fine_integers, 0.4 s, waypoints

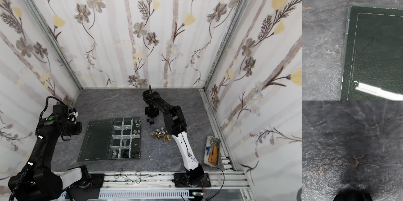R 429 -83 13, 3 -1 -100, -3 -100 1, 21. L 238 365 162, 32 5 -95, 16 -99 0, 20. Camera -130 -74 887, 64 0 -77, -1 -100 0
42892,-8265,1344,31324,-476,426,2079,23838,36500,16200,-30634,-2465,-5123,2031

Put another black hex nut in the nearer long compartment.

42252,-7970,5004,31352,-465,513,0,23843,36511,16184,-30627,-2468,-5118,1990
